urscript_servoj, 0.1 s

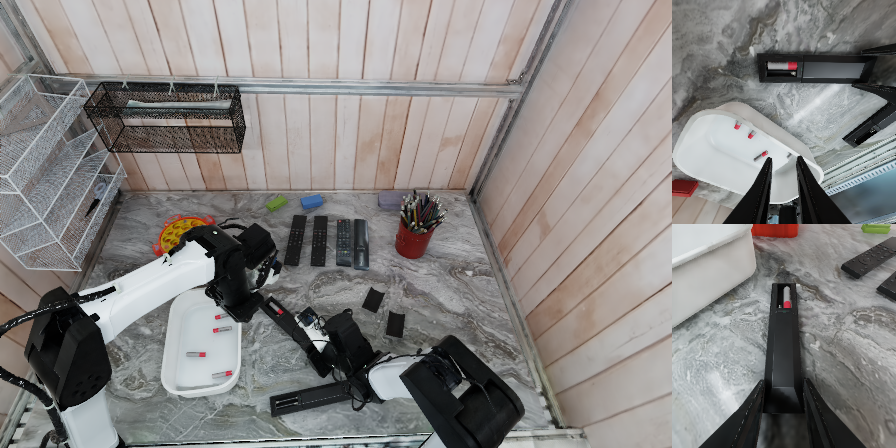R joints 40 93 24 28 -7 -7, 266 -58 22, 50 58 -64, 76 -65 0, 40. L joints -37 108 92 -74 1 2, 281 88 117, 0 -1 -100, -64 -77 1, 26. Camera -86 -97 879, 64 -1 -77, 2 -100 3
servoj([0.6900, 1.6163, 0.4214, 0.4930, -0.1246, -0.1244]) # right
rq_move(146) # right
servoj([-0.6500, 1.8809, 1.6051, -1.2935, 0.0140, 0.0389]) # left
rq_move(185) # left

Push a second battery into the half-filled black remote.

rq_move(179) # right
servoj([-0.6662, 1.7501, 1.4538, -1.2638, -0.0043, 0.3277]) # left
rq_move(183) # left
